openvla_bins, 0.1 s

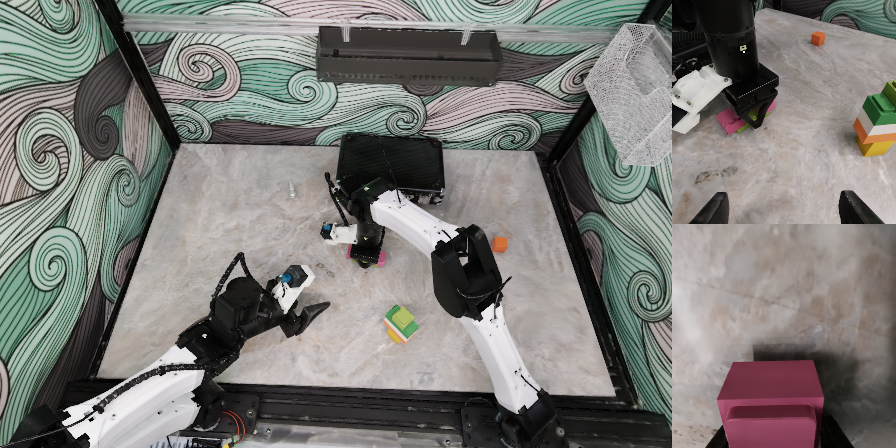R 77 81 977, 2 55 83, 26 -81 53, 44. L -43 143 793, 78 -23 59, 56 68 -47, 60. Camera 873, -1 -55 -83

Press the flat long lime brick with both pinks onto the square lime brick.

128 127 127 128 128 127 71 128 128 128 128 128 128 165
